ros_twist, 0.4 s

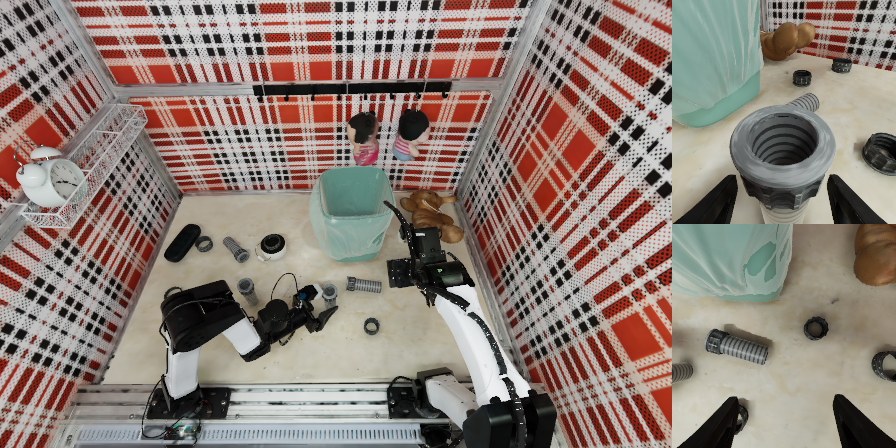R 283 -258 186, 56 10 -82, 17 -99 0, 72. L 255 -48 60, 57 -79 -21, -81 -59 0, 63. Camera -129 -86 890, 63 1 -78, 0 -100 -2

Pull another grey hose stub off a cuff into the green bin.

right_twist: {linear: {x: 0.000, y: 0.000, z: 0.000}, angular: {x: 0.00, y: 0.00, z: 0.00}}
right_gripper: {position: 0.072}
left_twist: {linear: {x: 0.000, y: -0.001, z: -0.003}, angular: {x: 0.00, y: 0.00, z: 0.00}}
left_gripper: {position: 0.062}
